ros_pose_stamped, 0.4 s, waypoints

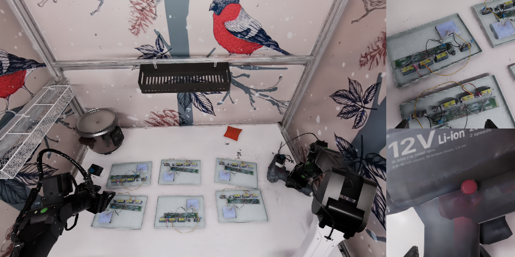R 376 -462 34, 17 14 -97, 71 -70 2, 47. L 276 299 151, 65 -26 -71, -36 -93 1, 60. Camera -48 -31 807, 70 0 -71, 0 -100 -1
right_pose: {position: {x: 0.3756, y: -0.4618, z: 0.0342}, orientation: {x: -0.916, y: -0.384, z: -0.108, w: 0.033}}
right_gripper: {position: 0.0472}
left_pose: {position: {x: 0.2759, y: 0.2991, z: 0.1514}, orientation: {x: 0.910, y: -0.170, z: 0.371, w: 0.075}}
left_gripper: {position: 0.0598}

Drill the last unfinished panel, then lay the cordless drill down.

right_pose: {position: {x: 0.3701, y: -0.4637, z: 0.0135}, orientation: {x: -0.920, y: -0.380, z: -0.089, w: 0.039}}
right_gripper: {position: 0.0034}
left_pose: {position: {x: 0.2765, y: 0.2993, z: 0.1530}, orientation: {x: 0.909, y: -0.170, z: 0.373, w: 0.074}}
left_gripper: {position: 0.0601}
